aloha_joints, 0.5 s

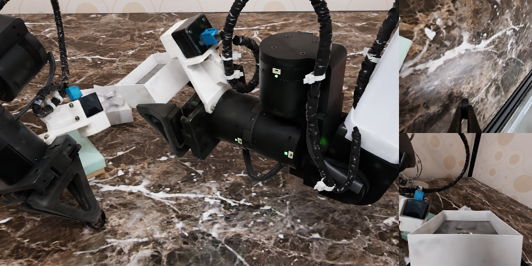R joints 54 109 29 74 3 -12, 269 51 111, 62 78 -11, 78 -59 20, 70. L joints -25 75 28 -32 33 -3, 151 139 28, -6 -57 -82, -39 -75 54, 7. Camera -146 9 397, 76 0 -65, 0 -100 -1
[-0.430, 1.301, 0.486, -0.554, 0.576, -0.061, 0.08, 0.939, 1.900, 0.499, 1.288, 0.044, -0.207, 0.74]

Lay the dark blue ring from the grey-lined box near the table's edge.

[-0.435, 1.291, 0.475, -0.529, 0.575, -0.070, 0.22, 0.939, 1.900, 0.499, 1.288, 0.044, -0.207, 0.70]
